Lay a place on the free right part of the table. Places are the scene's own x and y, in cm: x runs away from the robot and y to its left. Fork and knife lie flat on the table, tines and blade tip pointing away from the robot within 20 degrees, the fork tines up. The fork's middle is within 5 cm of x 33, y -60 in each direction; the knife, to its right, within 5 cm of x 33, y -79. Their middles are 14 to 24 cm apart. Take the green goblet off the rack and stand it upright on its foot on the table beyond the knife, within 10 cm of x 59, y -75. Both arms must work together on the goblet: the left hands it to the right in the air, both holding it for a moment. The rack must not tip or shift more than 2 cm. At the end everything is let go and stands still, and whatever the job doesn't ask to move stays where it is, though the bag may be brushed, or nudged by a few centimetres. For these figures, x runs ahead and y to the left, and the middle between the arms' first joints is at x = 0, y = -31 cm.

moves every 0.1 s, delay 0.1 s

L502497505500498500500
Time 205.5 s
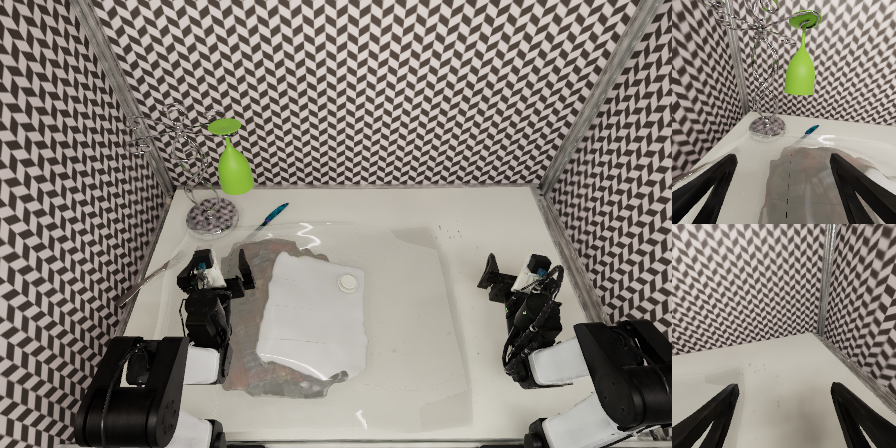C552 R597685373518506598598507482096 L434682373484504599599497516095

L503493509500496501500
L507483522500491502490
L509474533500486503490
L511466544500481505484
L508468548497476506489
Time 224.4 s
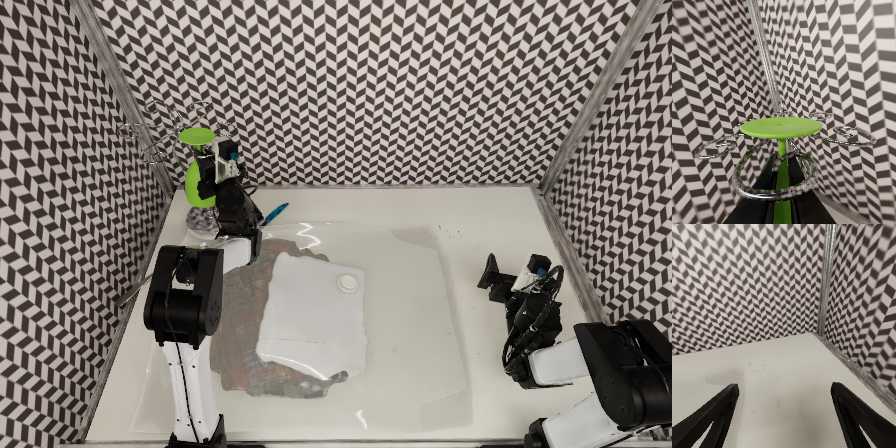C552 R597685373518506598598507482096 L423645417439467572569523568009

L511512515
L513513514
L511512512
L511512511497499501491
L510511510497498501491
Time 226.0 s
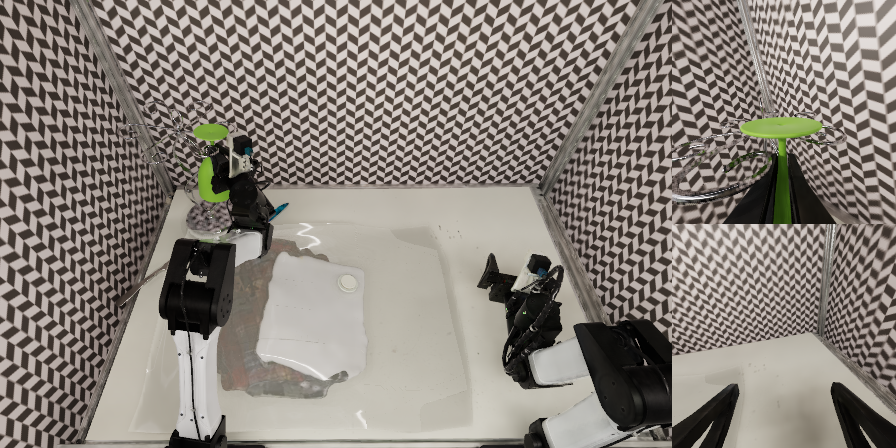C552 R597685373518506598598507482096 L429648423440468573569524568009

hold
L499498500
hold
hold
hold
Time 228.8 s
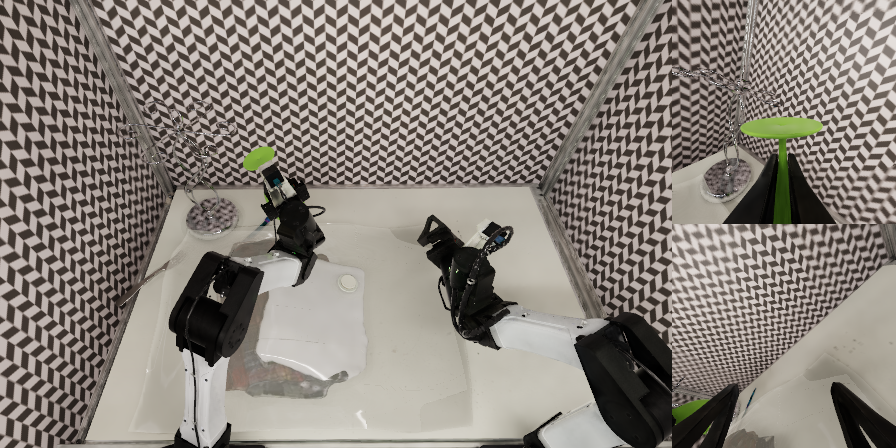C552 R557674386499516599567573489096 L460653410448481583584474547009

R475483493495503519500 L513487490513512483491
R479483494496504517500 L512487490512511485491
R475479491496503518500 L513488490512512484491
R476480488495504519500 L514489490512512483491
R480483489496503516500 L512489490511511484491
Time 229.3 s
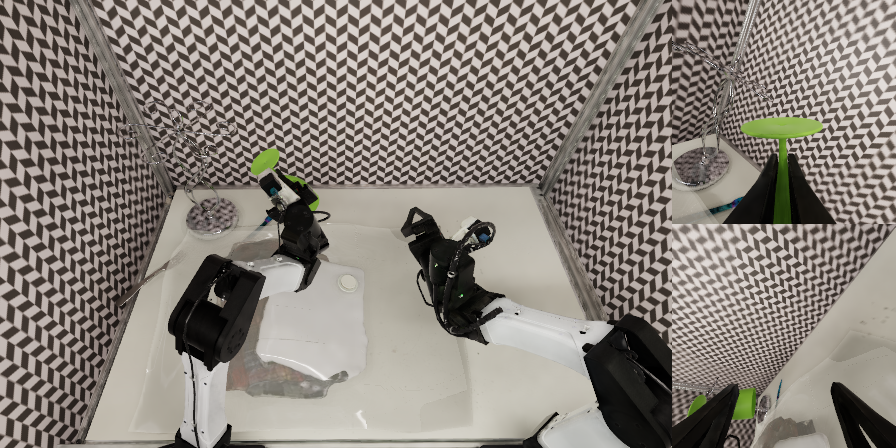C552 R544667384494518598549586487096 L465653408453481586583456535009

R479480486496503517500 L513488490511511483491
R480480485495504518500 L513487489512512482491
R481479486495504516500 L511488490510511484491
R479476482496504517500 L512489489510511484491
R482476480495504518500 L512489489510511483491
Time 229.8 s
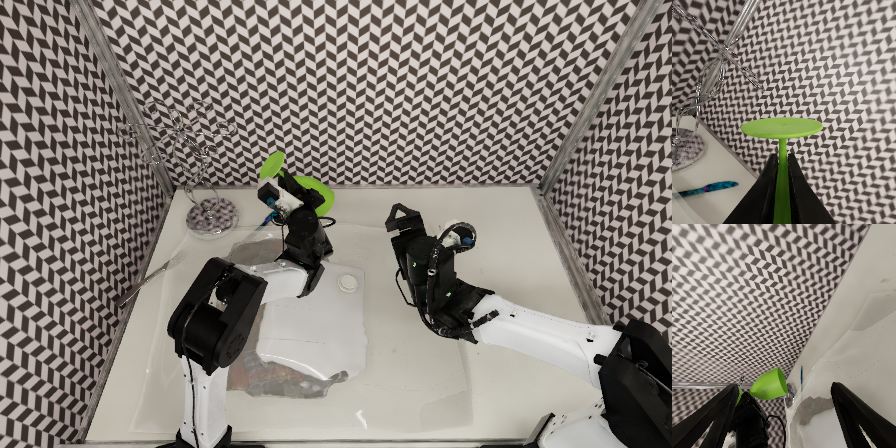C552 R532660379489520597529594484096 L470653406459481589576439521009

R485479481495504516500 L512490489510511484491
R485476479495504517500 L513489489510511482491
R486474477495505517500 L513489488510512481491
R489477479495505515500 L511487489510511483491
R493480482496505513500 L512488488510512481491
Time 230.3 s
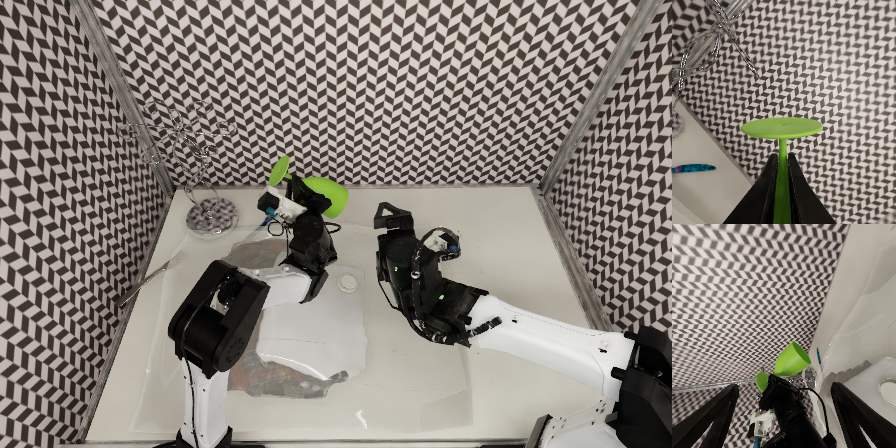C552 R521652371484522596508598480096 L475654404465481592565425509009

R498484485496505510500 L514489487511513479491
R502490490497505506500 L516489485511514476491
R504492493498504504500 L517488484511515474491
R507494498499504501500 L517487484511515473491
R507494499 L516487484511515473491
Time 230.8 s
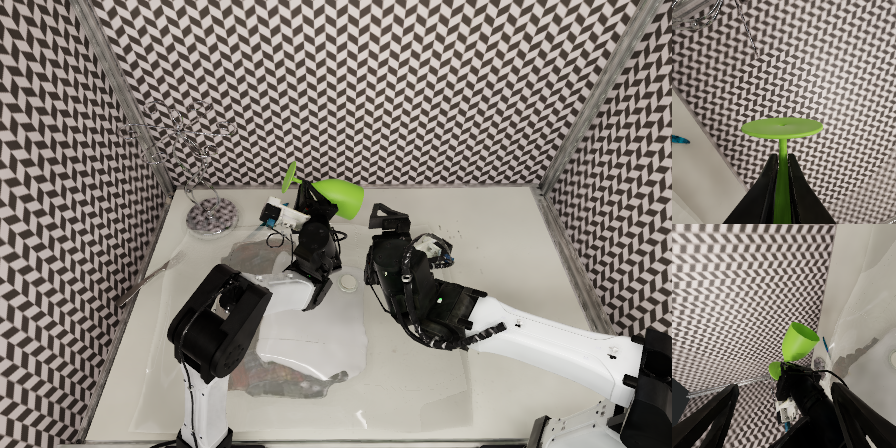C552 R517648366483523596497597476096 L481655401473481595545411495009

R506492499 L516489485510515473491
R506492499 L514490485509515475491
R505493499 L510488487508512479491
R504495499 L508486487507510481491
R502497499 L507486488507509483491
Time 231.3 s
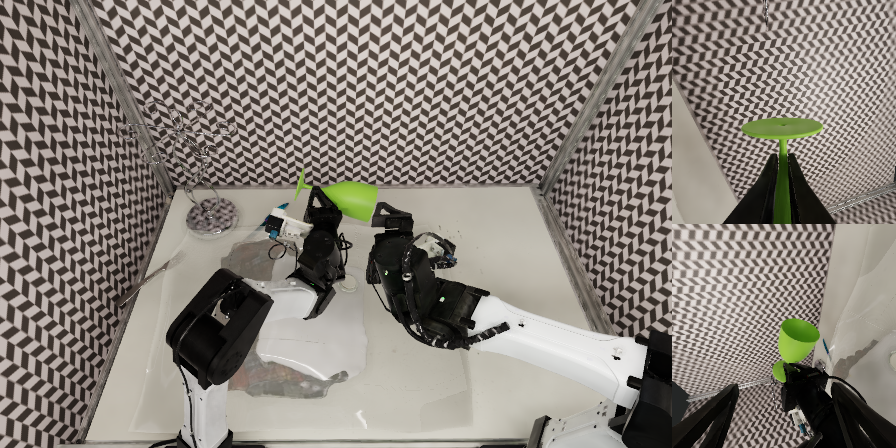C552 R519647366485523596496597476096 L487655398482481597520403485009

L507487487506509484491
L506488488506509485491
L506488488506509485491
L505487488506508486491
L503487489505506489491
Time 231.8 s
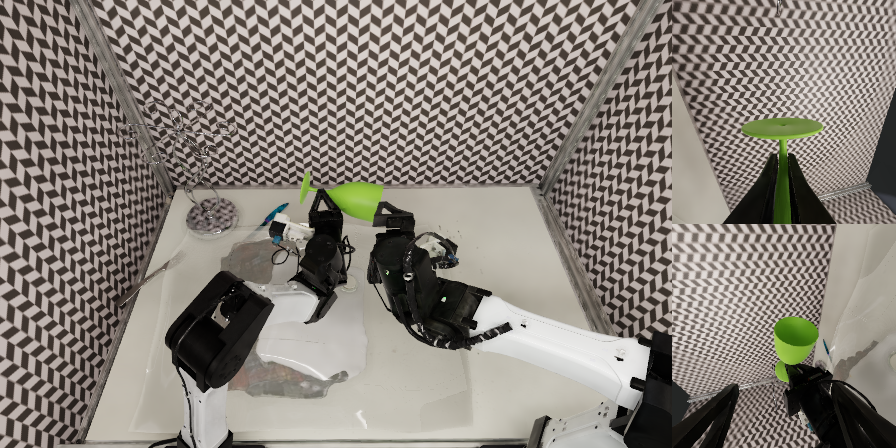C552 R519647366486523596496597476096 L490656396487481597504402482009

L501486491505505491491
L499485492504504494491
L498485492504503495491
L498486492504502496491
L498487492503502496491
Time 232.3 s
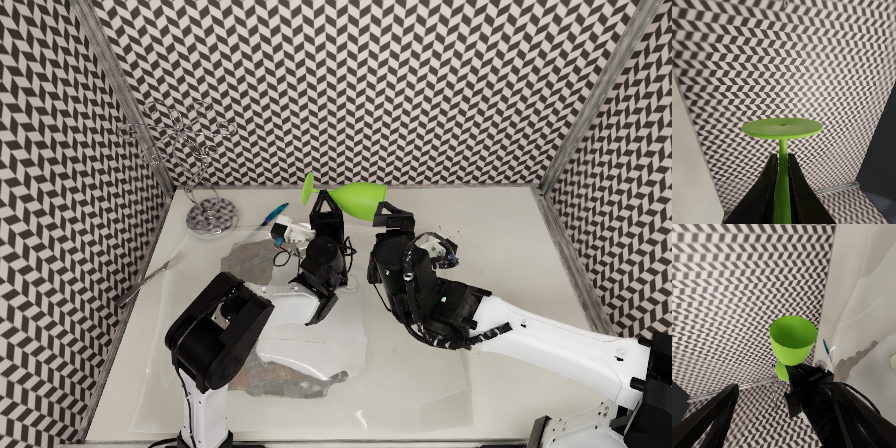C552 R519647366486523596496597476096 L491655395488481597497402480009

L498489494503502497491
L499492496502502498491
L500497498
hold
L500502500
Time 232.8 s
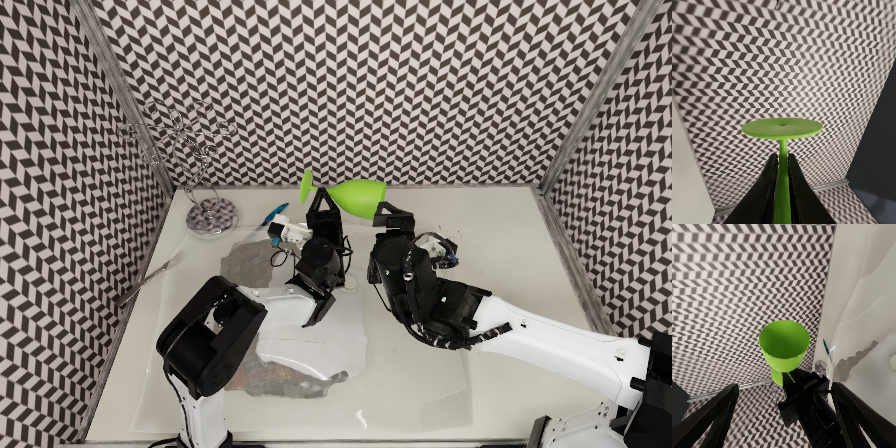C552 R519647366486523596496597476096 L491652394490478597494403478009

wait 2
R498502506
R496503513501499501500
R492507526
R488512537500499501500
R488516537
R487517533
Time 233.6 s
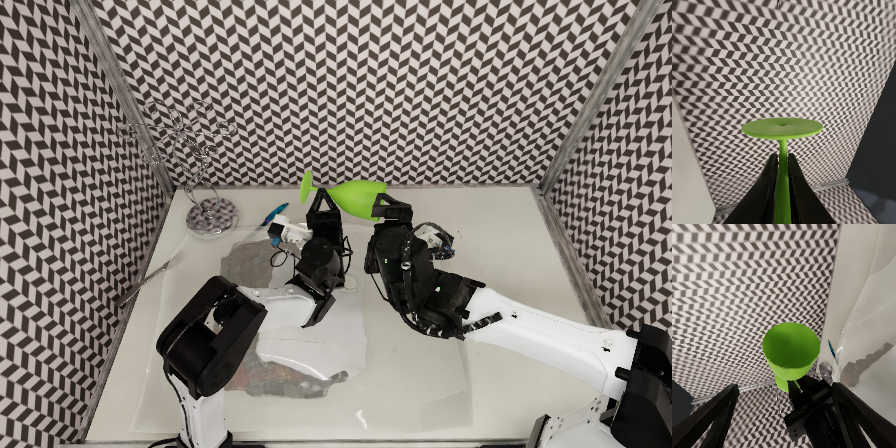C552 R518647373486522597494597477096 L491652394490478597494403478009

R488513528500498500500
R489510527
R492510521
R493511518
R493510517
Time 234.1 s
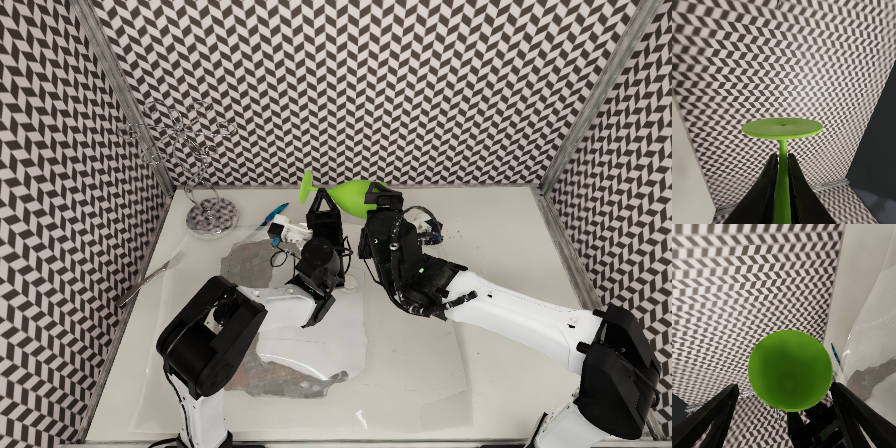C552 R516649381486522597493597477096 L491652394490478597494403478009

R493510517
R494512517
R495513516
R495513515
R495512515
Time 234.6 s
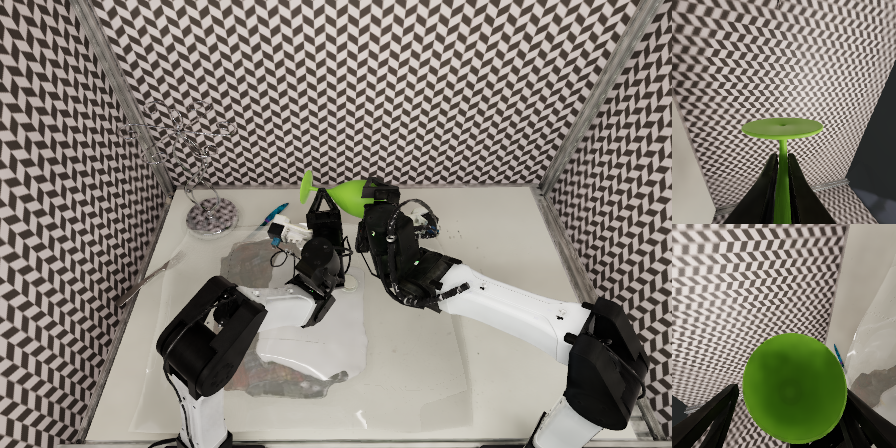C552 R515650386486521597493597478096 L491652394490478597494403478009

R496512513
R497511511
R498510509
R498510509
R497510508
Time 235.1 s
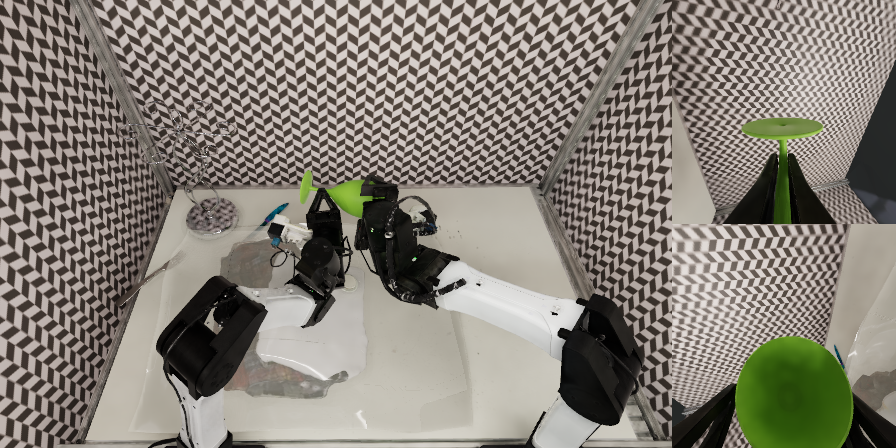C552 R514650387485521597493597477096 L491652394490479597494403478009

R497510508
R498509506
R499506503
hold
hold
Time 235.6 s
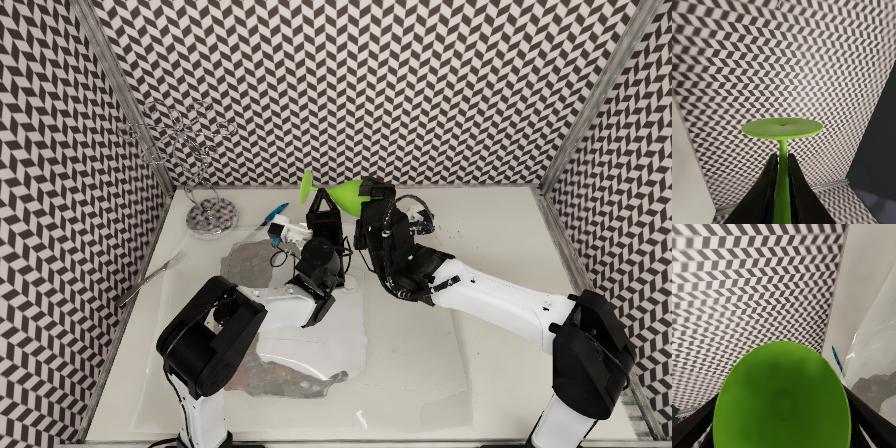C552 R514653389485522596494597477096 L491652394490479597494403478009

hold
R500501500500500500495
R500501500500500500495
R500501500500500500492
R501501500499500500492
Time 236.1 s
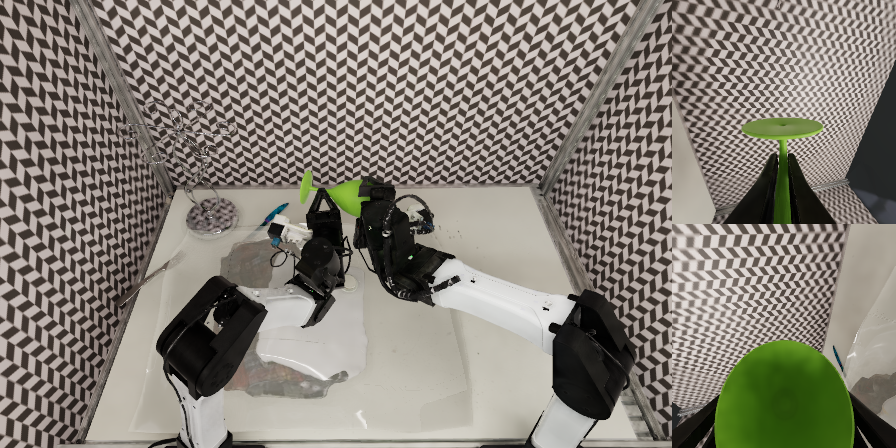C552 R514652389485522596494597477091 L491652394490479597494403478009

R501501500499500500492
R501501500499500500492
R500501500500500500492
R501500500500501500492
R501500500500501500495
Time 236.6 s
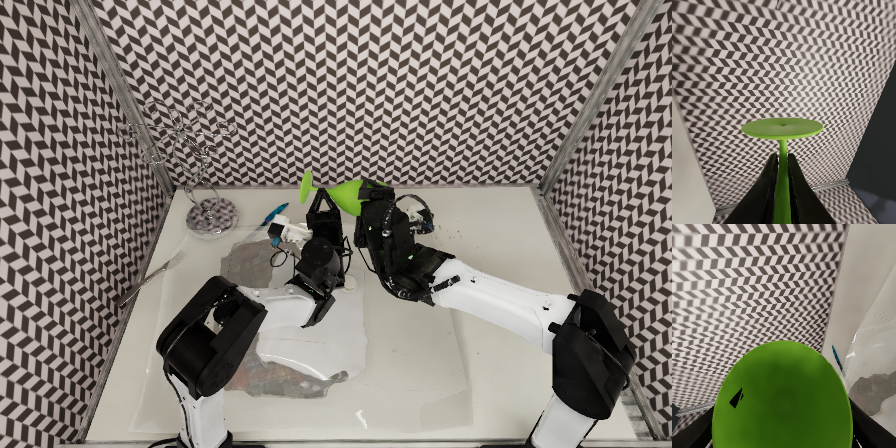C552 R514653389484522596494597476081 L491652394490479597494403478009

R501500500500501500495
R501500500500501500506
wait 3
L500500500500500500508
hold
hold
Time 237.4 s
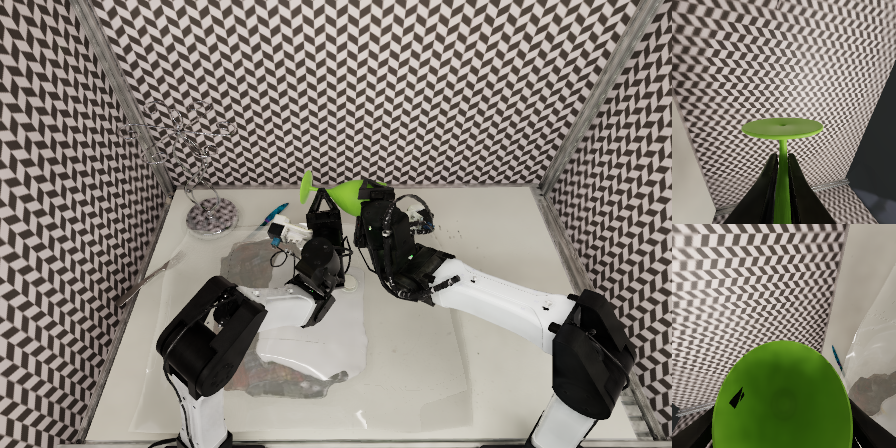C552 R514653389484522596494597476081 L491652394490479597494403478009

hold
hold
L501501497500500500514
L501502493500500500514
R500499501 L503505479500499500517
R500498501500499500500 L505506466501499499510
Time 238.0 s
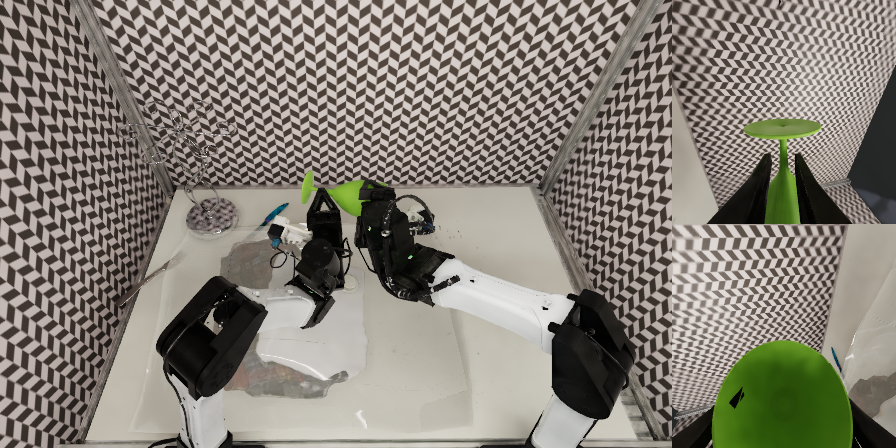C552 R514653389486523596495597476081 L491654393490480597495402479025

R500498501 L503501471502499498505
R508500509501498495500 L500499478502498501500
R516502517501498490500 L498500484501497505500
R524505525501498484500 L498503496498497510500
R527508529500497481500 L501504507496497514500
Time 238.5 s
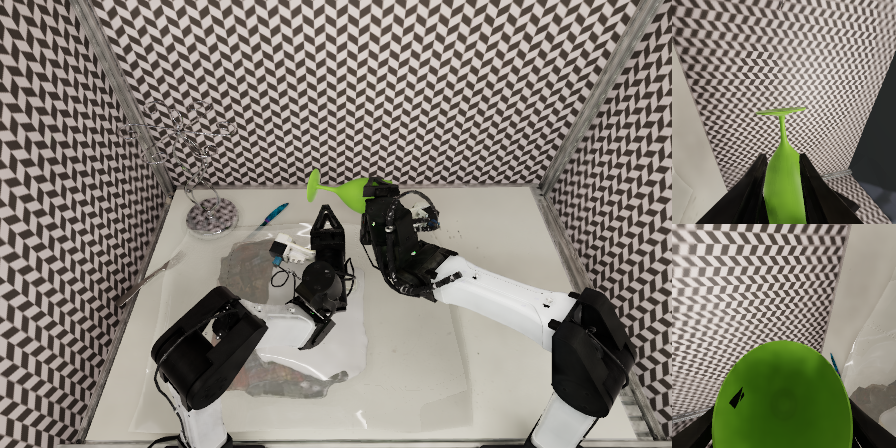C552 R519654393489523597499597476081 L493656383493480598499402480032

R520508524500495482500 L501503514496498514500
R519507522500494481500 L503504520495499517500
R520506522499493480500 L503507525494499519500
R519505520499493482500 L503510525494500518500
R523505522499493481500 L504516527492500519500
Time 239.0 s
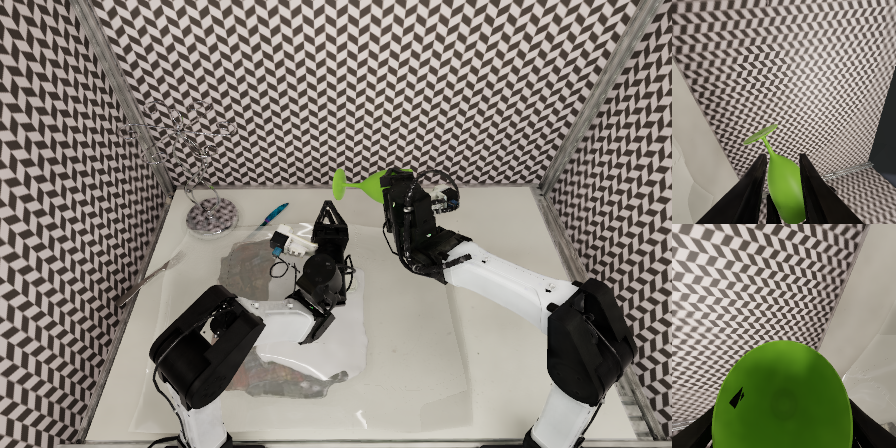C552 R532657403496527596520595475081 L493656387494482598516403483032

R525507521499493480500 L504521528491501521500
R522507520499492481500 L504520527491501520500
R524507519498492481500 L503521527491501520500
R525506519498492481500 L502521527491502520500
R524505518499492482500 L501521527491501519500
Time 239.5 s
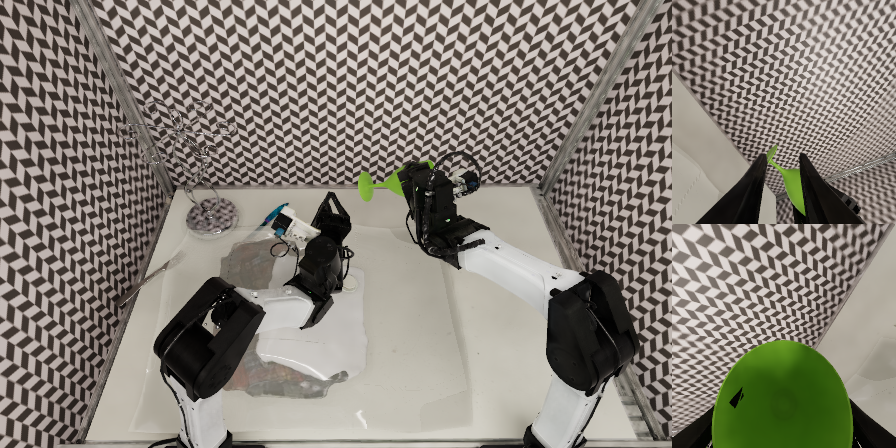C552 R545661411501530595541587472081 L494659395499488599537408489032

R527505518499492481500 L499522527490502520500
R528506518498492481500 L499523527490502520500
R527505517498492482500 L499523526490502519500
R529505516498492482500 L498524526490502519500
R530505515498491481500 L497525526490503520500
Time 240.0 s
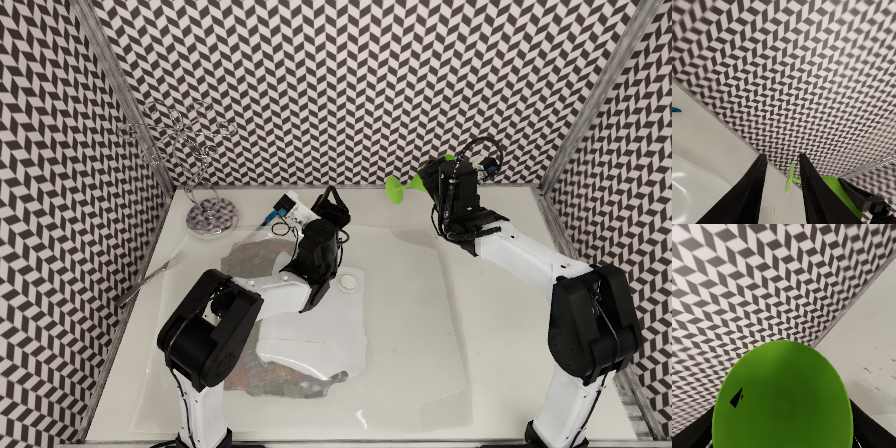C552 R561664418507534594560574469081 L493662403503496600556417495032

R529506514498491482500 L496525525490503519500
R530505513497491482500 L494525525490503519500
R530505512497491482500 L494526524490503519500
R530504512497491482500 L493526523490503518500
R532504511497491482500 L492526523490503518500
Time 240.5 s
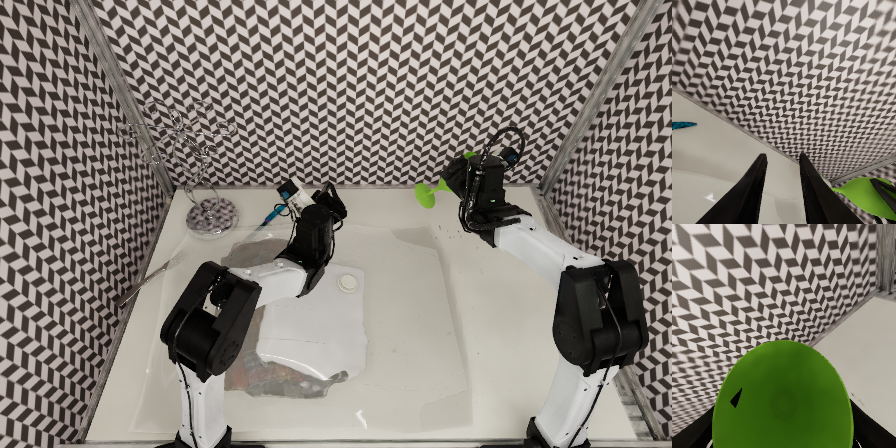C552 R577667423511537592575557468081 L491667411506506600572431500032

R533505510497490482500 L490526522490504518500
R534505509497490483500 L490526522490504517500
R534505508497490483500 L488527521489504517500
R534505507497490483500 L488528521489505517500
R533504506497490483500 L488528520489505517500
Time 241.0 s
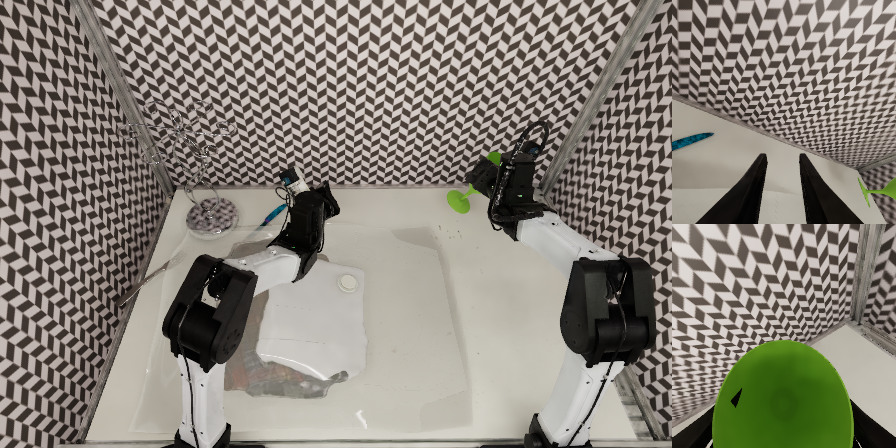C552 R595670426516540590587538468081 L488673418509517598585447501032

R534504504497490483500 L486529519489506517500
R534504504497490483500 L485529518489506516500
R535504503496489483500 L484529517489506516500
R520501503498490488500 L489524513492504512500
R520503502498490489500 L488525513491505512500
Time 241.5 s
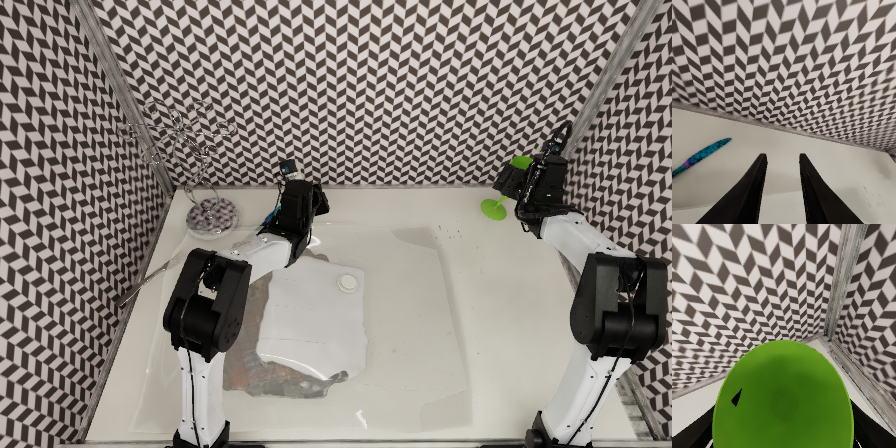C552 R614673426521543588593517469081 L483679424512529595593464499032

R522505501498490488500 L485526514490506513500
R523506501498490488500 L482525515490506513500
R522515501498492490500 L475529515488508515500
R514521502500492492500 L473534514486511517500
R501527504501492495500 L470538512484513517500
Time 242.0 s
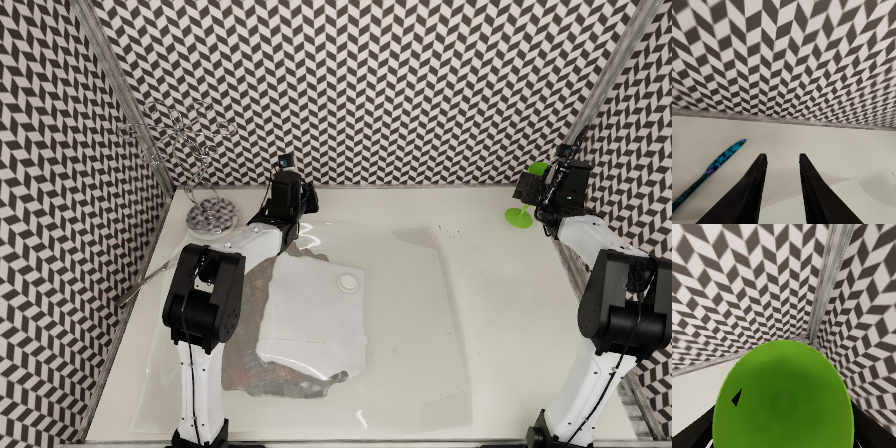C552 R626678424524546586596503472081 L477684428515541590597479494032

R494534503502493497500 L468540509483515517500
R493531502502494499500 L467541504482517516500
R493524502503495500500 L467540501482518515500
R493512503504495500500 L466539497482520513500
R493505503505495500500 L469537493483520511500
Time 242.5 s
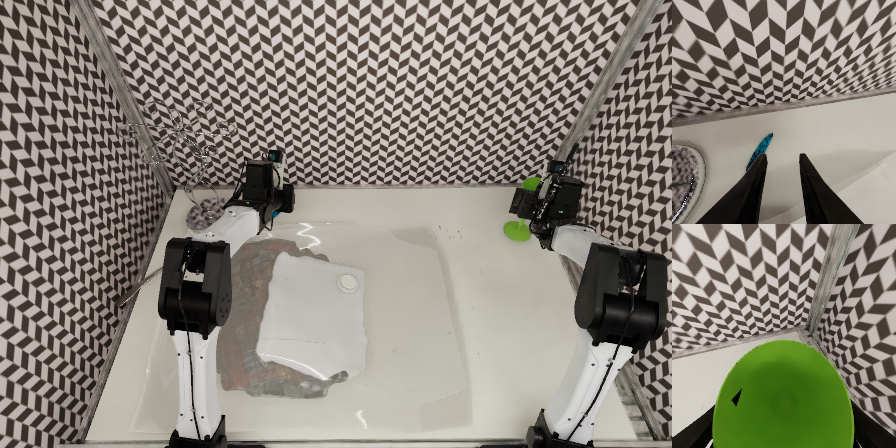C552 R627690424523547585597499474081 L463692432520558579598496479032

R493505502504495500500 L477532492485516508500
R493506501503495500500 L482529490487514506500
R493507501502495501500 L486526490489513504500
R493506500502495501500 L487523492491512502500
R493506500502495501500 L485522494492509502500
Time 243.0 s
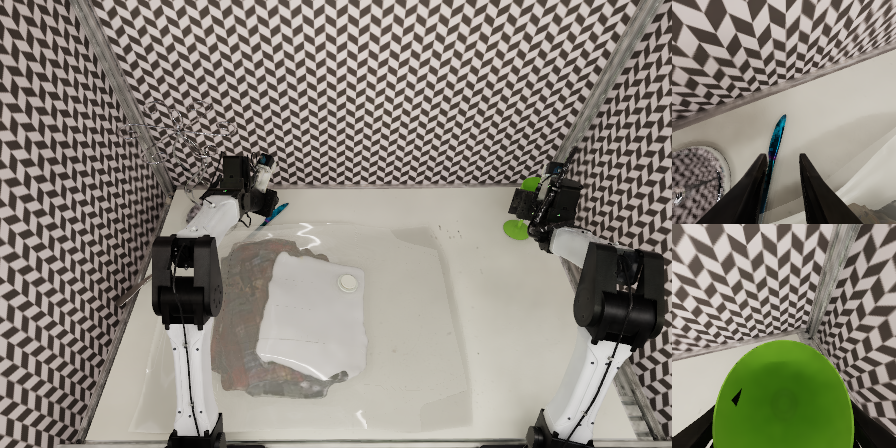C552 R627691425523545586597499475081 L454698429527570566592501461032

R493506500501495501500 L486520496493507501500
R493506499501496501500 L490518497494506501500
R493506499501496501500 L492517497494505500500
R493506499501496501500 L491516497494505500500
R494506499500496501500 L489516497495504500500
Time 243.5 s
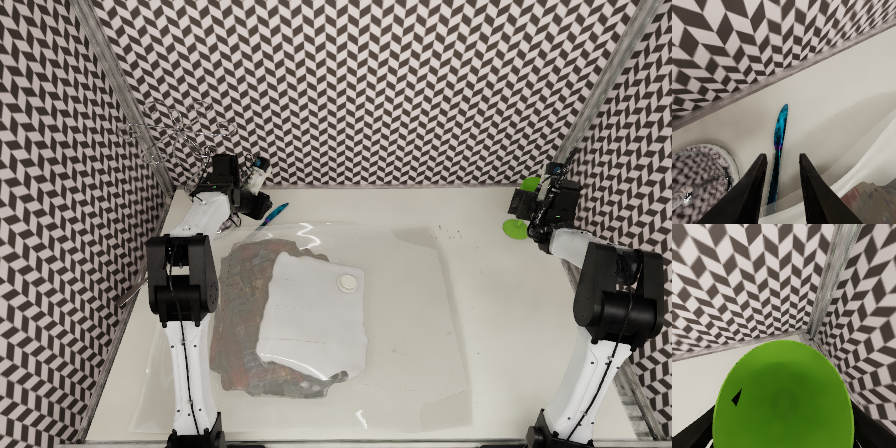C552 R626691425522544587597499476081 L450700428531574560588501453032

R495505499499497501500 L489516498495503500500
R497505499 L491516499496502499500
R498505499 L494515501496501499500
R499505499 L496514501497501499500
R500505498 L497513502497500499500
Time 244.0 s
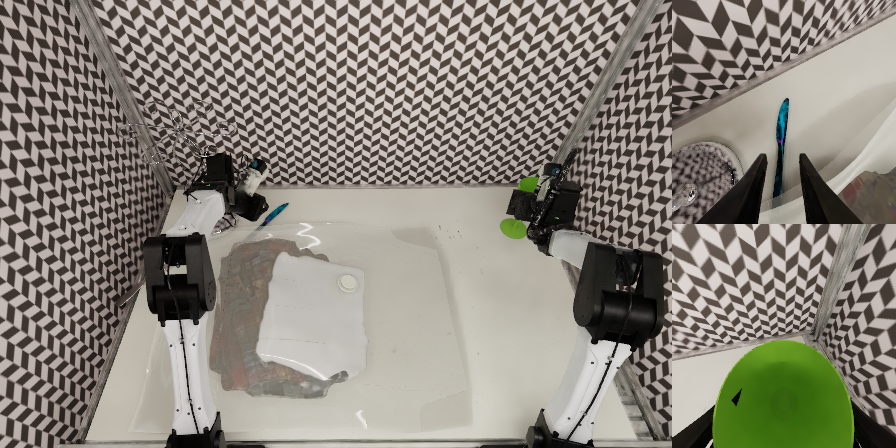C552 R625691426519543588598500479081 L448701427533575557586500450032

R500505498 L496513502
R500505498 L496513502
R500505498 L496512501
R500505498 L497507500
R500505498 L498501501
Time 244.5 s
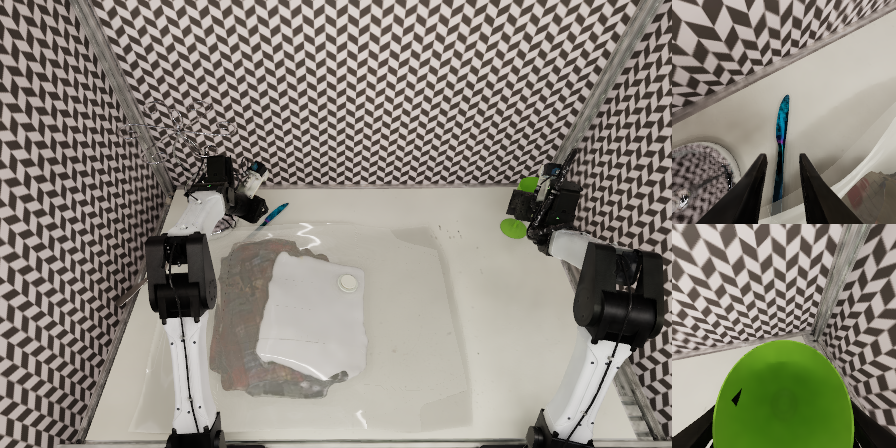C552 R625691426519543588598500479081 L447704427533577555586499449032

R500505499 L500497502
R500505499 L501497501
R500504499
R500504499
R500504499
R500503499 L501506501498501501500
R500501500 L501511503497502502500
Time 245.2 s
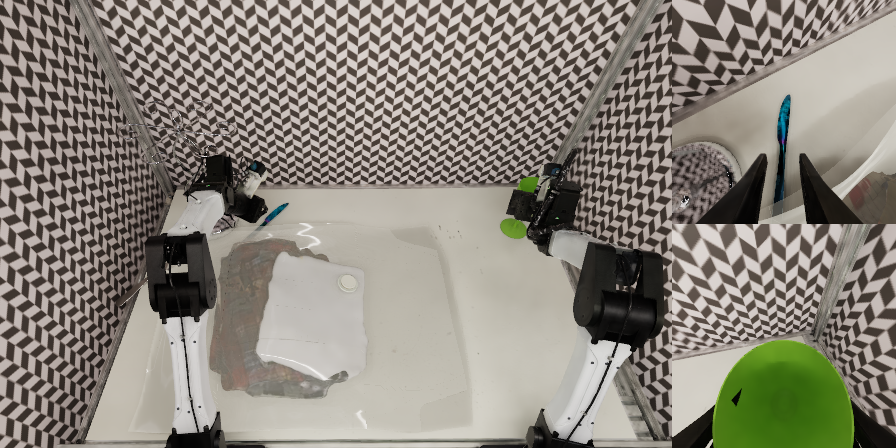C552 R625691426519543588598500479081 L447704427533577555586499449032

R500501500499500500516 L501522505493505504500
R500500500499500500516 L502533505490507506500
R500497501500500500510 L503538500490507506500
R501485502504500499500 L502540493491506505500
R499473496506500499500 L501533489493504504500
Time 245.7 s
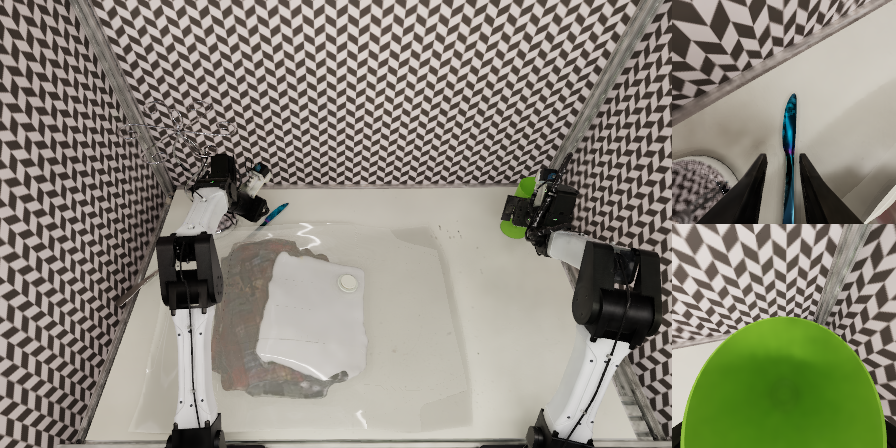C552 R625697424518549585598500479095 L446712431534581549584498446032

R498468489507500498500 L501525493497502504500
R497457479508501498500 L501520495498501503500
R496440477511501497500 L501519496499501503500
R498431485514501497500 L501513499
R499433489515500497500 L501513498
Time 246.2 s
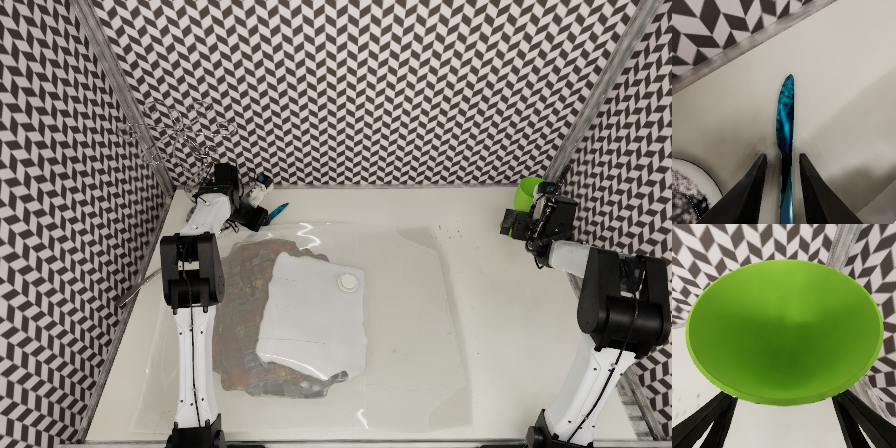C552 R622699414517555582598500479095 L446719429533583545583497444032

R499444491513500497500 L501512498
R499454489511501498500 L501511497
R500454492511501497500 L501510497
R501453495511501497500 L501510497
R501453498511501497500 L501510497
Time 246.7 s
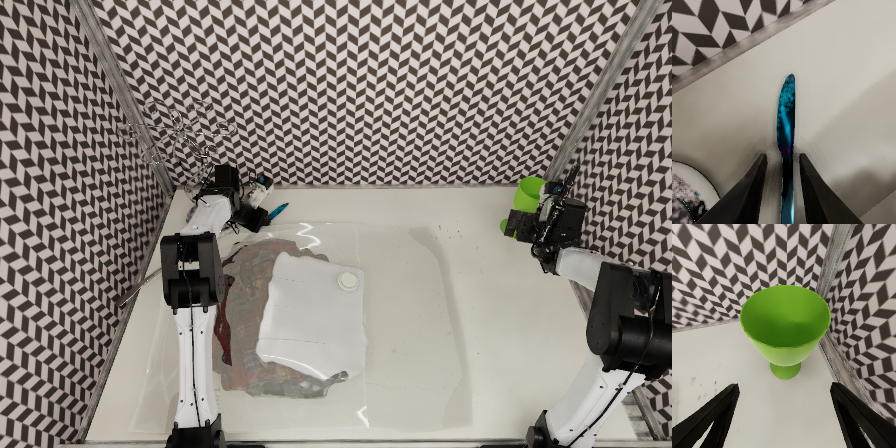C552 R621693408517553583598500479095 L446720429533582546583498444032

R501455498511501497500 L502510497498501502500
R501457497511501497500 L502510496498501502500
R501458496511501497500 L502509496
R501456497511501497500 L502509496
R502456500511501497500 L502508495497500501500
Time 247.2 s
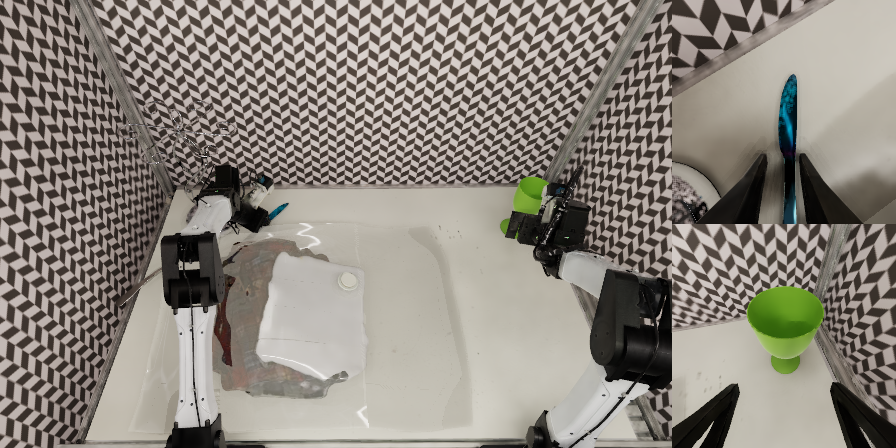C552 R620691405517553583598500479095 L446720430532582547583500444032

R502457503511501497500 L502508495497500500500
R502460504511501497500 L502508495497500500500
R503461505511501497500 L502507494497500500500
R503461505511501497500 L502507495497500500500
R503461505511501497500 L502507494497500499500
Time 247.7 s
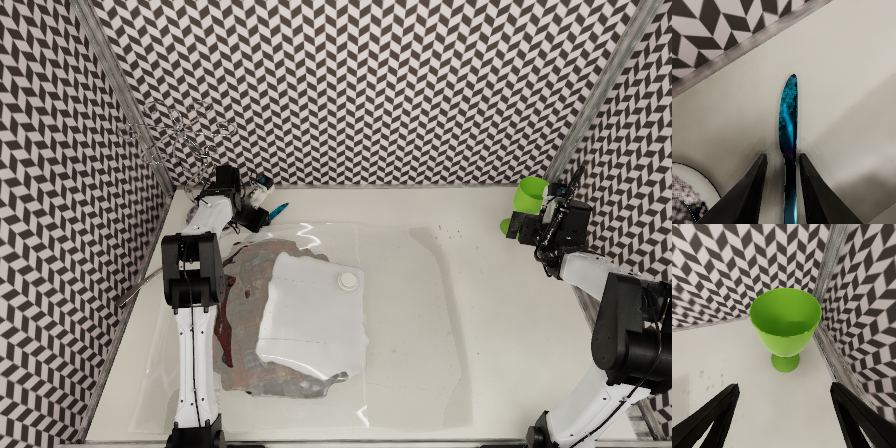C552 R620690404517552583598500479095 L446721430531582547583501444032

R503464505511501497500 L501507494497500499500
R502472505509500498500 L502506494497500499500
R502483505506500499500 L501505494497500499500
R501493503 L501505494497500499500
R501497502 L501505495497500499500
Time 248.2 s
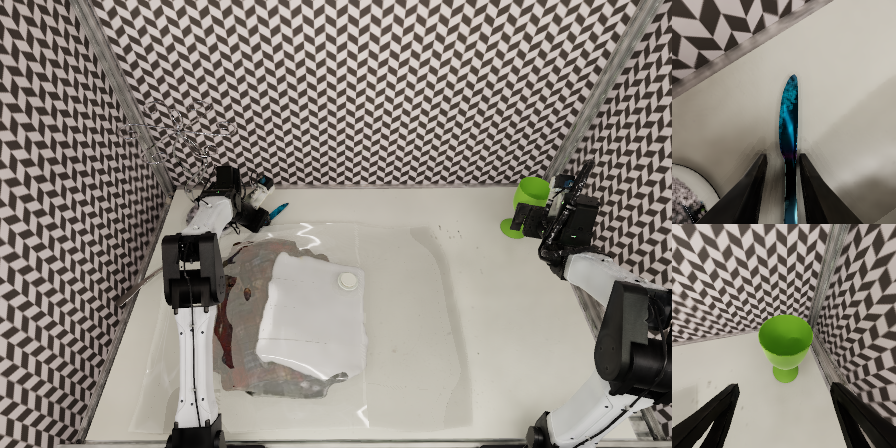C552 R620681405518544588598500479095 L446721430531582548583501444032

R501498502 L501505495497500499500
R501499502 L501505495497500499500
L501505495497500499500
L501505495497500499500
L501505495497500499500
L501504495497500500500
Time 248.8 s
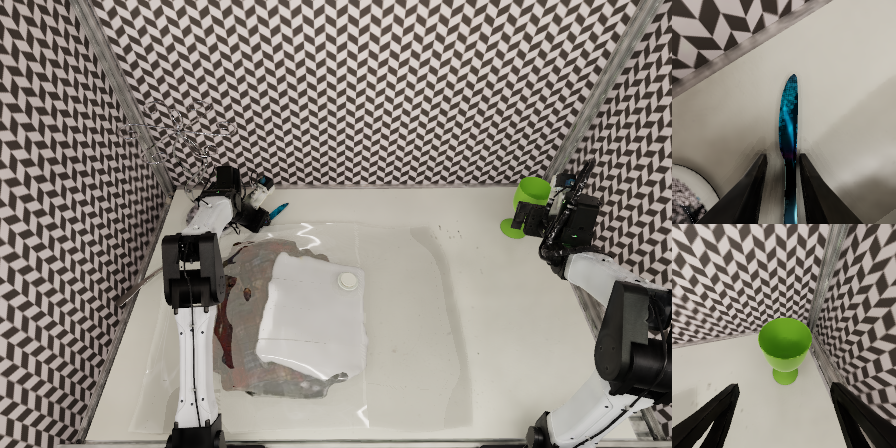C552 R620680406519543588598500479095 L446721430531582548583501444032

R500502500 L501504495497500500500
R500503500 L501504496
R500503500 L501504496
R500503500 L501504496
R500503500 L501504496
R500502500 L501503496
R500502500 L501503497
R500502500 L501503497
R500502500 L501503497
R500502500 L501503497
R500502500 L501503497
R500502500 L500503497
R500502500 L501503497
L501503498
L501503498
L501503498
L500503498
L500503498
L501503498
L501503498
L500503498
L500503498499500500468
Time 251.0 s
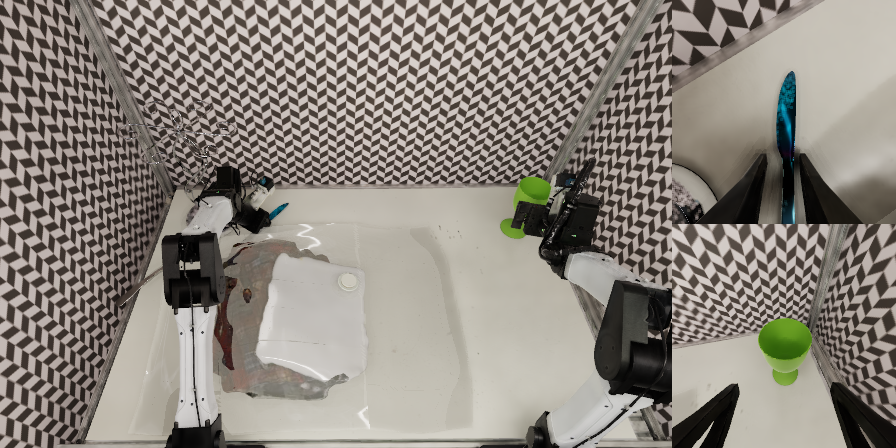C552 R620680406519543588598500479095 L446721429532583546583500444032

L500502498499500500468
L500503498499500500487
L500503498499500500488
L500503498499500500488
L500503498
L500503498
L500503498
L501502498
L500502498
L500503498
L500503498
L500503498
L500503498
L500502498
L500503498
L500503498
L500503498
L501501500
L501499501500500499490
L503494505502500498490
L505490508504500497490
L509485514507500496490
L512480520509500494490
L513478523511500494490
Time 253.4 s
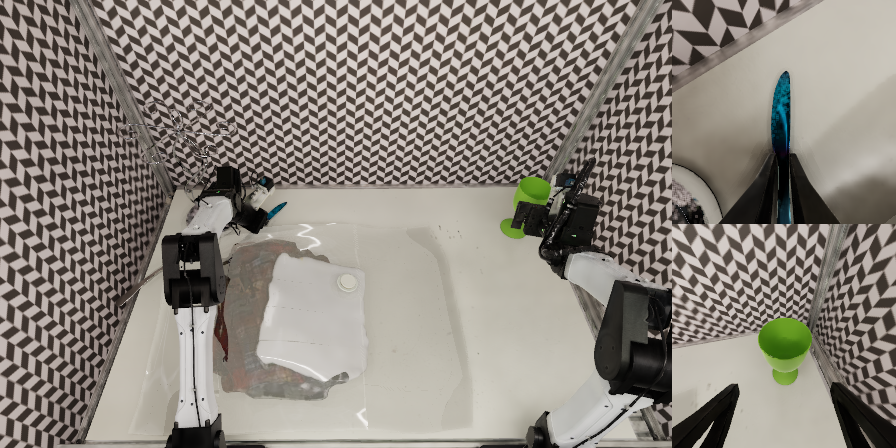C552 R620680406519544588598500479095 L446721429532583546583500444013

L514477525511500493490
L512477523511500495490
L509477523511500496490
L506477521511500497490
L504477521511500497490
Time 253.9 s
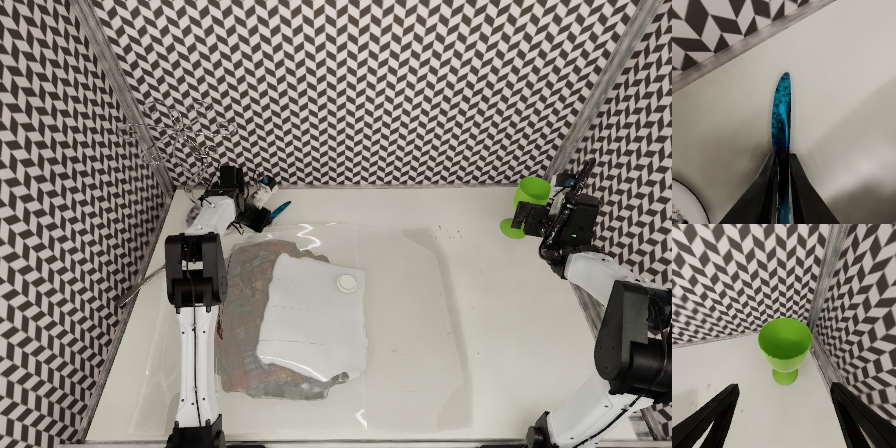C552 R620680406519544588598500479095 L449721430535582546583497444013

L504477520511500497490
L504477520511500497490
L503478520511500497490
L502478519511500498490
L500478518510500499490
L498479515509500500490
